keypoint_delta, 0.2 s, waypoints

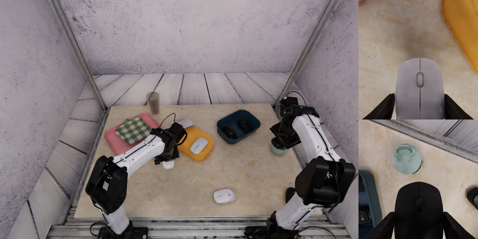R 470 700 482, 29 94 18, 37 6 -93, 61. L -70 778 437, -7 97 25, 96 0 27, 62. Camera 885, -1 75 66, 100 1 0

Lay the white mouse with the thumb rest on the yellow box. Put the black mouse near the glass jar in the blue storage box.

R492483513492506466479499551 L514498529480503467552503512
